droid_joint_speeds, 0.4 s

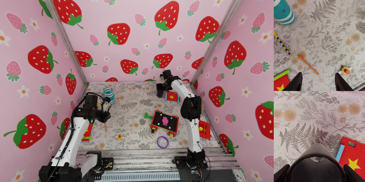R joints 13 136 128 -53 2 1, 564 -190 113, 47 8 -88, 17 -98 1, 87. L joints -3 62 60 -59 13 24, 253 256 190, 45 -26 -86, -49 -87 0, 53. Camera -132 66 863, 67 -2 -74, -2 -100 1

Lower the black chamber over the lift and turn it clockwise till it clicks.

[0.00, 0.00, -0.01, 0.01, 0.00, 0.00, 0.09, 0.00, 0.00, 0.00, 0.00, 0.00, 0.00, 0.45]
